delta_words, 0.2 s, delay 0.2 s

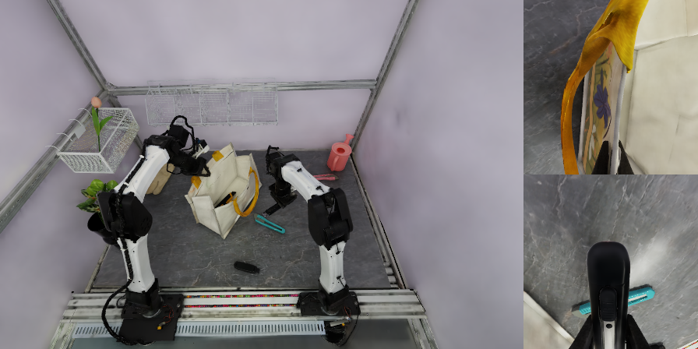R 68 779 474, 0 100 -1, 60 -1 -80, 27. L -235 687 561, 50 85 17, 84 -41 -36, 5. Camera 878, -1 78 63, 100 2 0

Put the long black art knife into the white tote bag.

R left 30 up 89 away 5 tipaway 8 ccw 5 tipleft 6 close 27 L right 0 tipaway 0 close 5
